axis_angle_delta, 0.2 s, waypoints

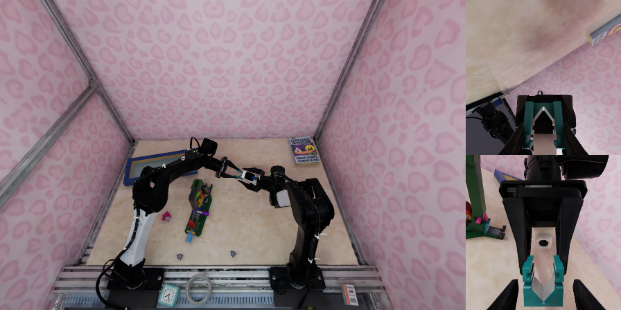R 407 -114 109, 51 84 -19, 79 -37 49, 56. L 416 -84 113, -17 -90 -41, 79 -37 48, 36. Camera -114 -80 884, 64 1 -77, 0 -100 -2

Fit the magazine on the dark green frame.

right position: -0.1 0.0 -0.2; rotation: -0.12 0.82 0.55 0.3; gripper: 5.7
left position: 0.0 0.0 0.0; gripper: 0.0
